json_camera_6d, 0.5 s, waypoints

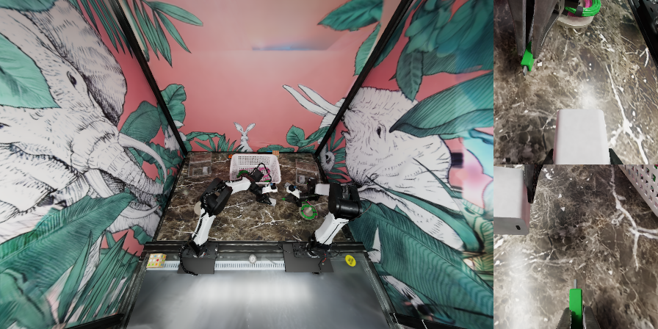R 266 232 929, -81 27 52, 25 -65 72, 8. L 145 230 886, 72 63 27, -14 52 -84, 35. Camera 900, 2 -63 -77
{"right": {"position": [0.266, 0.232, 0.929], "rotation": [-0.528, -0.713, -0.461, 0.249, -0.649, 0.719], "gripper": 0.008}, "left": {"position": [0.145, 0.230, 0.886], "rotation": [0.676, -0.573, -0.463, -0.136, 0.520, -0.843], "gripper": 0.035}}

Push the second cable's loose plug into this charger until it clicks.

{"right": {"position": [0.260, 0.241, 0.897], "rotation": [-0.440, -0.759, -0.480, 0.174, -0.597, 0.783], "gripper": 0.000}, "left": {"position": [0.159, 0.223, 0.890], "rotation": [0.661, -0.568, -0.491, -0.128, 0.559, -0.819], "gripper": 0.018}}
